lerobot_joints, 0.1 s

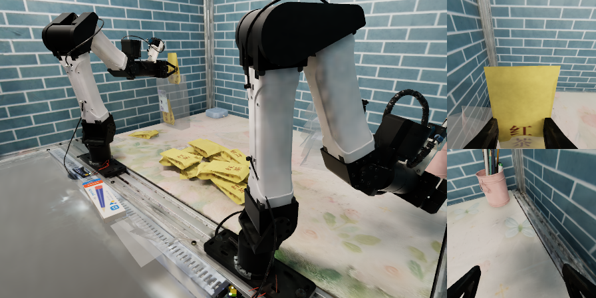R joints -32 86 22 42 -15 0, 347 -468 96, 89 -26 -37, -31 -95 -10, 92. L joints 32 78 41 31 31 1, 397 443 260, 100 0 -8, 0 -100 3, 49. Camera -292 -502 377, 67 63 -39, 68 -73 0
{"right_j1.pos": -31.8, "right_j2.pos": 86.3, "right_j3.pos": 21.9, "right_j4.pos": 42.4, "right_j5.pos": -14.9, "right_j6.pos": 0.4, "right_grip.pos": 100, "left_j1.pos": 31.6, "left_j2.pos": 77.7, "left_j3.pos": 41.5, "left_j4.pos": 31.0, "left_j5.pos": 31.1, "left_j6.pos": 1.0, "left_grip.pos": 53}

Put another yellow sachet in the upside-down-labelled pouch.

{"right_j1.pos": -31.8, "right_j2.pos": 86.3, "right_j3.pos": 21.9, "right_j4.pos": 42.4, "right_j5.pos": -14.9, "right_j6.pos": 0.4, "right_grip.pos": 100, "left_j1.pos": 31.7, "left_j2.pos": 77.0, "left_j3.pos": 41.7, "left_j4.pos": 31.9, "left_j5.pos": 31.1, "left_j6.pos": 1.0, "left_grip.pos": 42}
